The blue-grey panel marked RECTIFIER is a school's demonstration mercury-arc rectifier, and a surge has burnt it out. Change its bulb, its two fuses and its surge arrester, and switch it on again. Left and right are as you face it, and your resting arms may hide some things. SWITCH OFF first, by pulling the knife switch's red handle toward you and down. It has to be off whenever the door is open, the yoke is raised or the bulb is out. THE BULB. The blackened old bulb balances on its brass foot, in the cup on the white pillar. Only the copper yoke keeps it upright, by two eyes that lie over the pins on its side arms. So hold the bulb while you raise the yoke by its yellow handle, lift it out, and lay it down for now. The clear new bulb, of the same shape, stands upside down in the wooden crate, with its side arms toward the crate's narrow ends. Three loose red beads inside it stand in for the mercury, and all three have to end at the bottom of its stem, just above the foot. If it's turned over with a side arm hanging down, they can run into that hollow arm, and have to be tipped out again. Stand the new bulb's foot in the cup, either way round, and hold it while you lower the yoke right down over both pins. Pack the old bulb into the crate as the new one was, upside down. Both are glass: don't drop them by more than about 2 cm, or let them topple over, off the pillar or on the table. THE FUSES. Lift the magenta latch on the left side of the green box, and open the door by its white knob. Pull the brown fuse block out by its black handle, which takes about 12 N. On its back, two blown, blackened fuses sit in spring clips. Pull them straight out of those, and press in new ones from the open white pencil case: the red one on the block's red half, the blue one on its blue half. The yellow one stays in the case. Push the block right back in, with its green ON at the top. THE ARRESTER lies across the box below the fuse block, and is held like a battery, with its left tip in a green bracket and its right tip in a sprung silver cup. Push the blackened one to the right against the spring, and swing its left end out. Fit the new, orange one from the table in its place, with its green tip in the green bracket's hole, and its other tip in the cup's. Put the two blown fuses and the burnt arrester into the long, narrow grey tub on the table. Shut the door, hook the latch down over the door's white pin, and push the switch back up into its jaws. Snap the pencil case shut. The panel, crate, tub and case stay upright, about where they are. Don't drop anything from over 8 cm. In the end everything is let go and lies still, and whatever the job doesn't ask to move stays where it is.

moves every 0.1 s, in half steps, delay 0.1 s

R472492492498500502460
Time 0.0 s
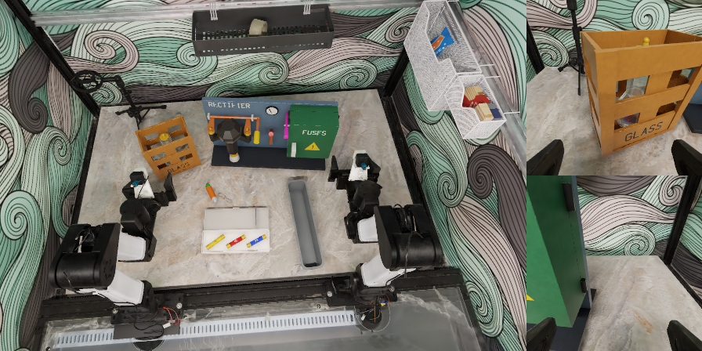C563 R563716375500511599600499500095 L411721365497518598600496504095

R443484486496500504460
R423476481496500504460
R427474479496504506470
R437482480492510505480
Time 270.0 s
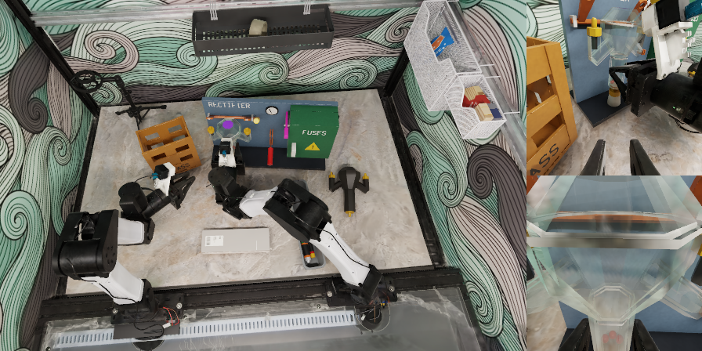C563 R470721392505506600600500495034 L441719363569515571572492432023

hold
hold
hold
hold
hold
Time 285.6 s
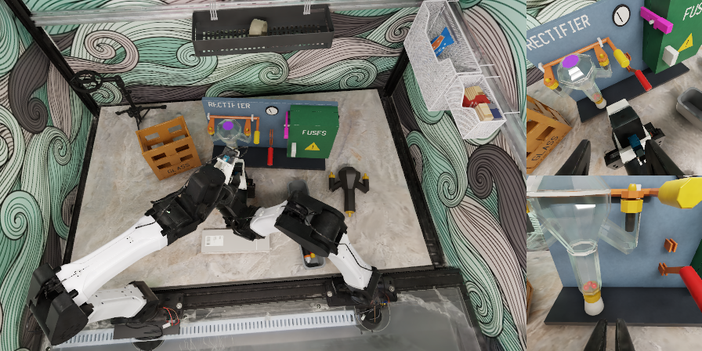C563 R480725372506516598600502493006 L473690350532552579587518454049

R549534483484502501500 L462384475552526469500
R557530492484504499500 L478380495548516469500
R560530496484504497500 L499376514546508471500
R560526502486504497500 L512378529542502473500
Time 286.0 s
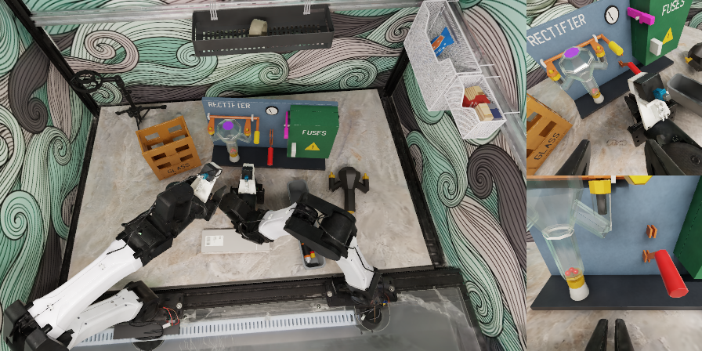C563 R487727368507522597600502492005 L466690342544547577581517444049

R554522506488504497500 L508384533540496475500
R542520505488502497500 L504386534540494475500
R534520506490502495500 L502386536540492475500
R528518506490502495500 L502388534538492474500
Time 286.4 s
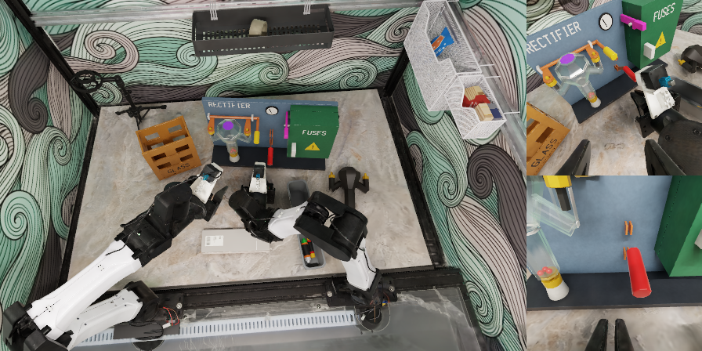C563 R495727369510525596599502489005 L467689342546545577580517442049

R526520506492500495500 L504396528534494474500
R526518504492500495500 L505406522532496478500
R526518504492500495500 L505422518525496480500
R522512505494500498500 L503442512519498485500
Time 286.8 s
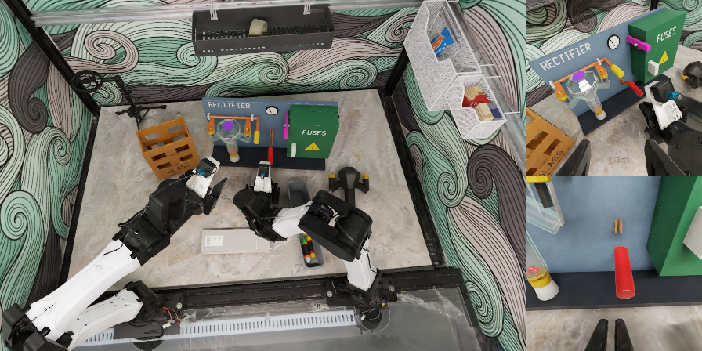C563 R498728369511527596599501488005 L467682345547536581581517445049

R518512505494500498500 L503460508515498489500
R512512505494500498500 L504474506509498493500
R508514505494500496500 L504486502506500494500
R506514504494500496500 L504496500
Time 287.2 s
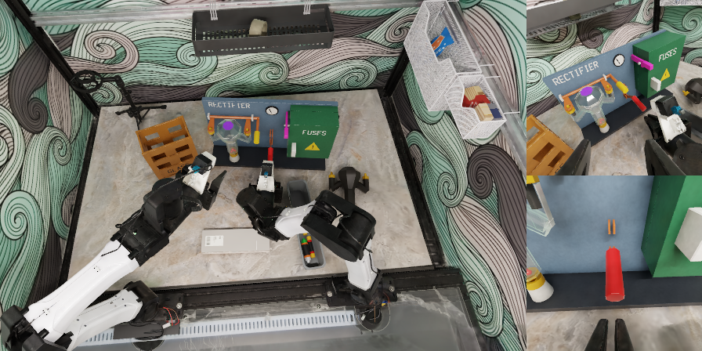C563 R500728369512527596599501488005 L467676346547528584583517447049

R506514502494500496500
R506514504494500496500 L502506498
R504514502 L502510498
R502510502 L500510498
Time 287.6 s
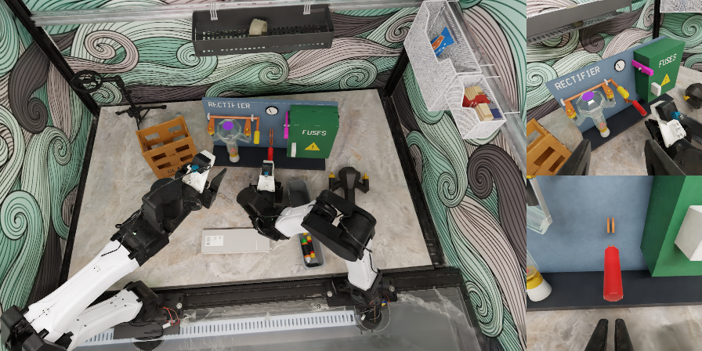C563 R501728369512528595599500487005 L468674347548525584583517448049

R500508500 L502510498
R498506502 L502510498
R498504502 L500510498
L500510498
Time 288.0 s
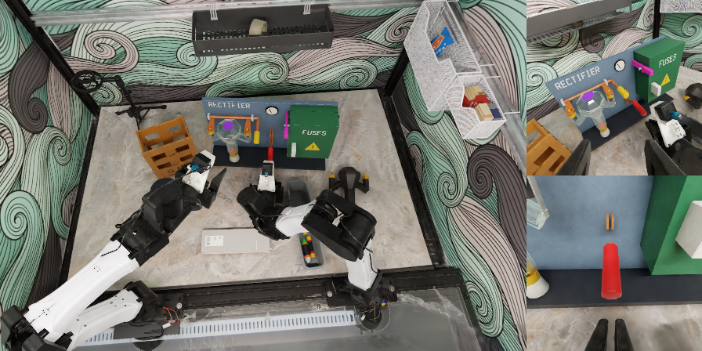C563 R501729369512529595599499488005 L468674347548525584583517448049

L500510498
L500510498
L500510498
L500508498
R502504500 L500504498
hold
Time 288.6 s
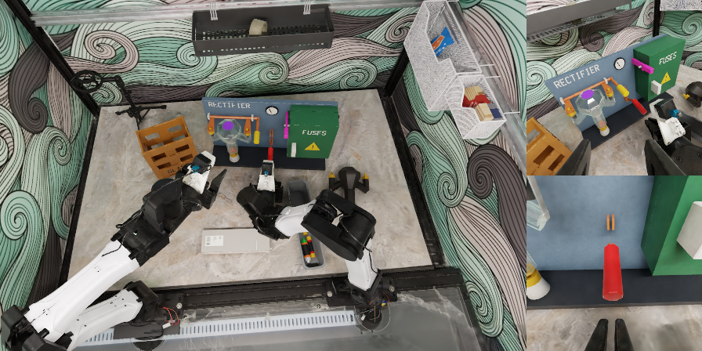C563 R501729370512529595599499488005 L468675347548526584583517447049

hold
hold
R501504510
R503508520
R502504528
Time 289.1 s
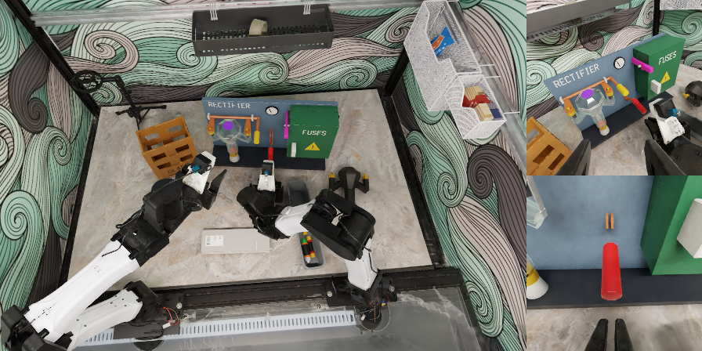C563 R501730370513530595599499487005 L468675347548526584583517447049

R500496532
R494478528502496502500
R492466526502494502500
R492452524502490502500
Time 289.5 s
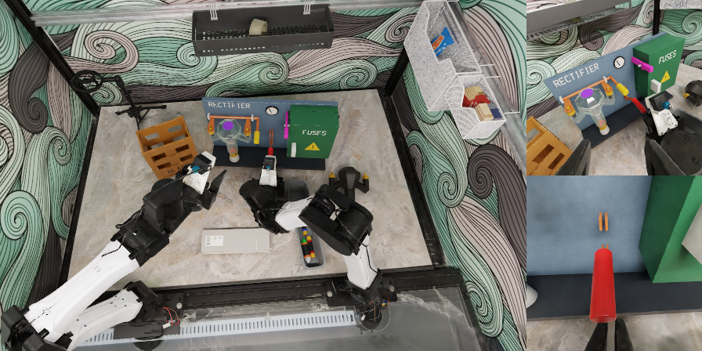C563 R503731375514530594599499486005 L468675347548527584583517447049

R494438524502488500500
R496422528504486500500
R496406536508486505500
R495398546510488507500
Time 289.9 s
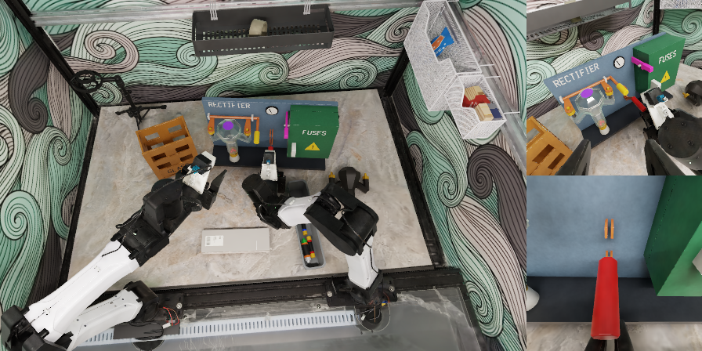C563 R503728378510533594600497491005 L468675347548527584583517447049

R495402550510488507500
R495410552508486505500
R495418552508484503500
R495430540508488503500
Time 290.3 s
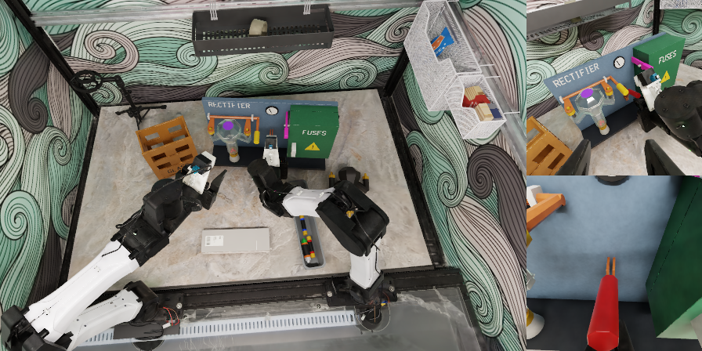C563 R503720385505533594600498495005 L468675347548527584583517447049

R492440530508490503500
R493446522508492503500
R493448520510492505500
R493450516510494505500
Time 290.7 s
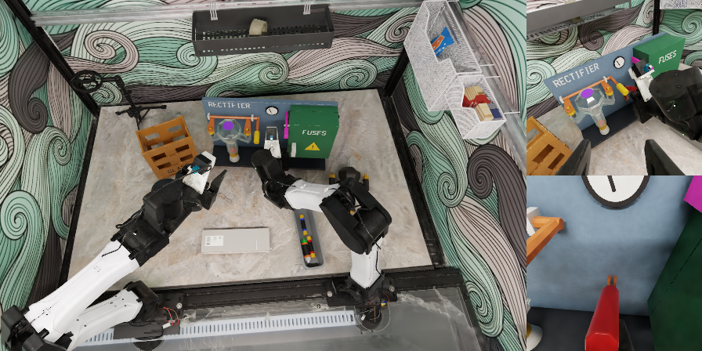C563 R503717390502533594600498499005 L468675347548527584583517447049

R493452512510496505500
R493454510510496505500
R493454508510498507500
R493454508512498507500
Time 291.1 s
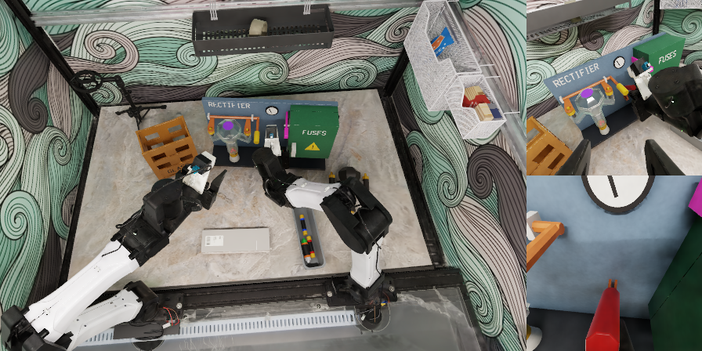C563 R503717391501534594600497500005 L468675347548527584583517447049

R493454508512498507500
R493456508510498507500
R494458506510498507500
R496462504510500507500
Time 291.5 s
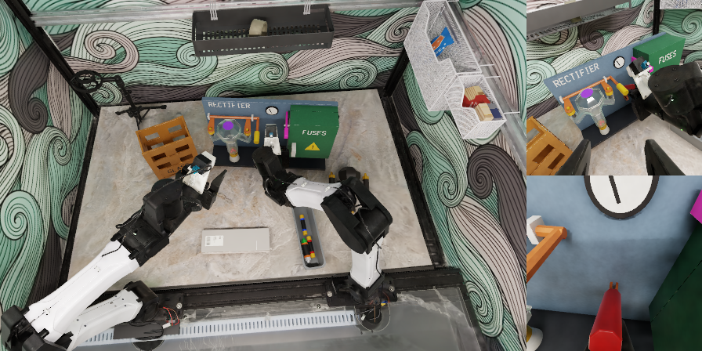C563 R503715391500533594600497501005 L468675347548527584583517447049

R498472502508500507500
R498474502508500507500
R498474502508500507500
R498478502508500505500
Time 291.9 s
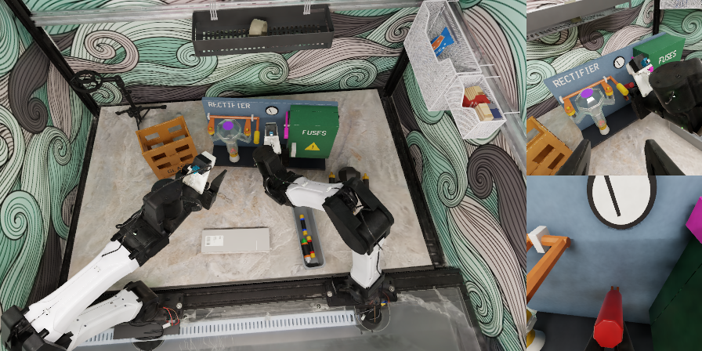C563 R503714391500532595600498501005 L468675347548527584583517447049

R498484502506500504500
R498492502
R498492502
R498492502
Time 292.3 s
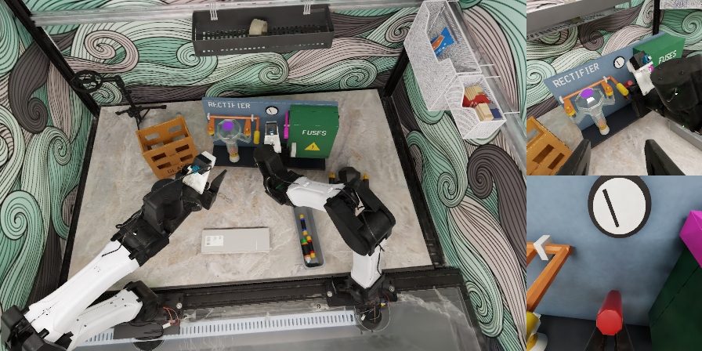C563 R503712391499531595600498501005 L468675347548527584583517447049

R498492502
R498492502
R498492502
R498492502
R498492502
R498492502
R498492502
R496490472
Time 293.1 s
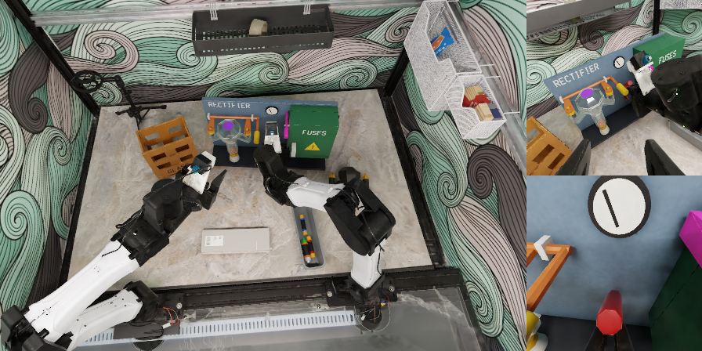C563 R503712391499531595600499501005 L468675347548527584583517447049

R494488443
R505484418498502502500
R512492405488502499500
R519528427480504493500
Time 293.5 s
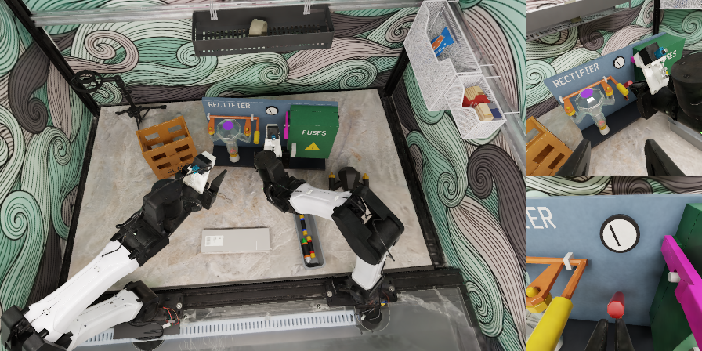C563 R501701385496521598600507503005 L468675347548527584583517447049

R541586427459506477540
R539636449450506465540
R533648456449504459525
R526640468455502459505
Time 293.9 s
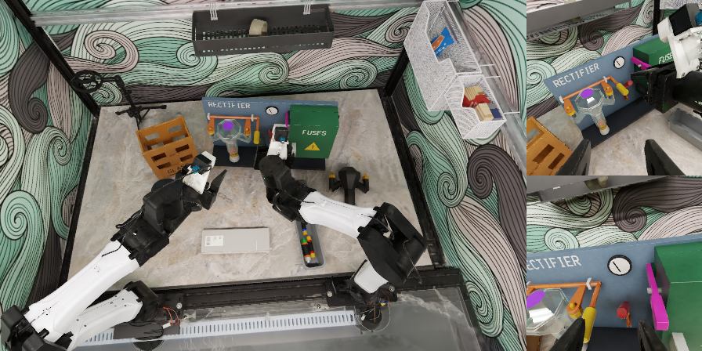C563 R502691378494517598598518503045 L468675347548527584583517447049

R536634446449502459500
R543626431445500460500
R558616412436500462500
R555620427442502462500
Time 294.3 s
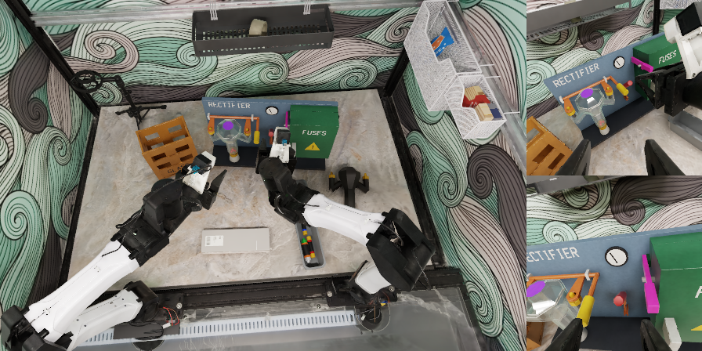C563 R504690373494522597598519502049 L468675347548527584583517447049

R544636447445502458500
R531648462449500455500
R524646468453498455500
R538632444445498458500
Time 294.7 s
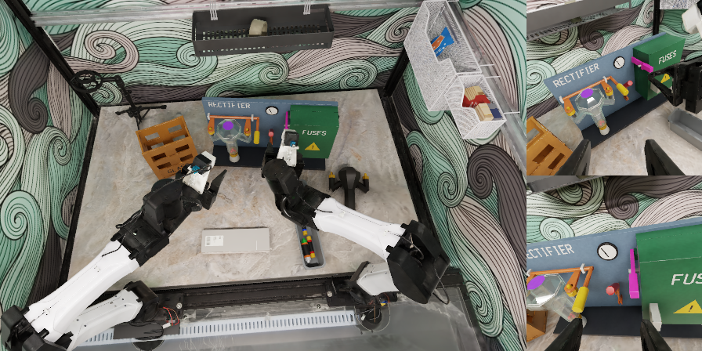C563 R507689369494528596598520500049 L468675347548527584583517447049

R551624425439496460500
R568608404432496461500
R581586395432498467500
R581582397432500467500
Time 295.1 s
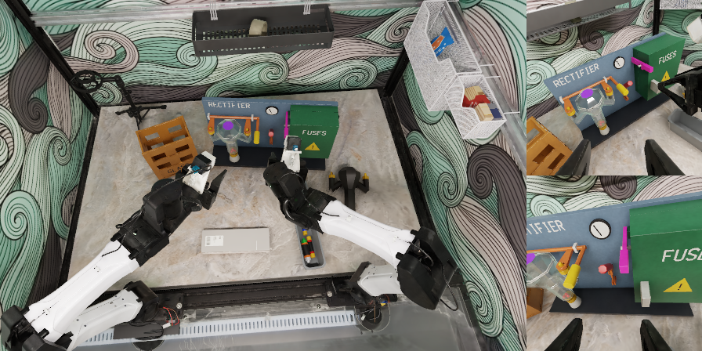C563 R511693363493540591598518500049 L468675347548527584583517447049

R591592402426500465500
R578600419434500464500
R592602416430500463500
R583596427438500464500
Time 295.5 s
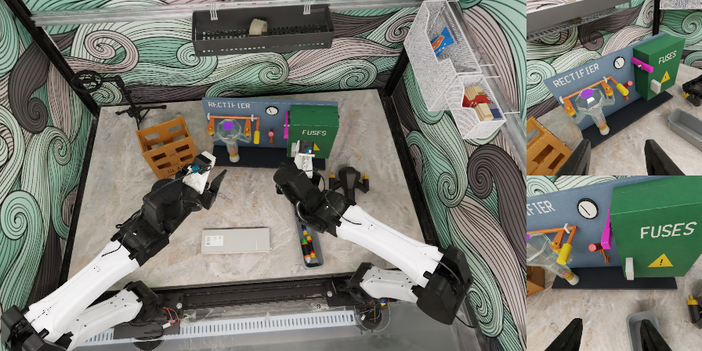C563 R516693354491554584598519499049 L468675347548527584583517447049

R599596430432500465500
R609602431428498467500
R594596436434496468500
R569588432442492468500
